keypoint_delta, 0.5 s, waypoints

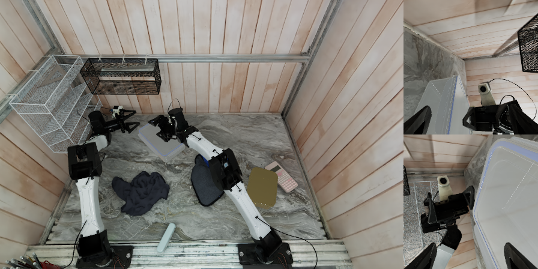R -239 764 658, -84 37 39, 33 93 -16, 77. L -355 773 736, 89 2 46, 7 -99 -10, 94. Camera 890, 0 78 63, 100 0 0

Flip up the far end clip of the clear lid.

R504505502499500504505507500 L501525499497503517503513485
